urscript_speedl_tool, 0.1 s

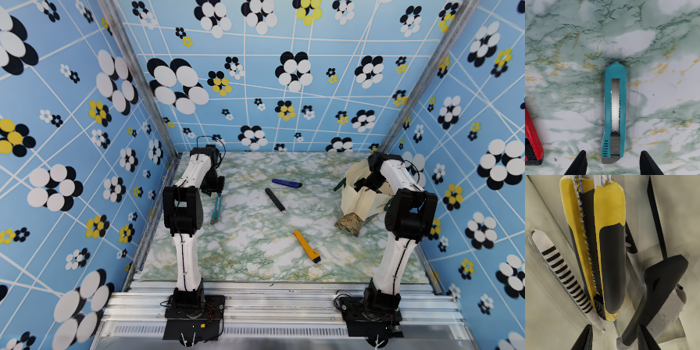R 430 804 518, -12 99 -3, 58 5 -81, 33. L -211 796 546, 0 100 -1, 100 0 -2, 39. Camera 885, 0 77 64, 100 0 0

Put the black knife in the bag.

speedl(in_tool([0.041, -0.018, -0.162, 0.10, 0.35, 0.69]), a=5) # right
rq_move(165) # right
speedl(in_tool([0.000, 0.000, 0.000, 0.00, 0.00, 0.00]), a=5) # left
rq_move(143) # left
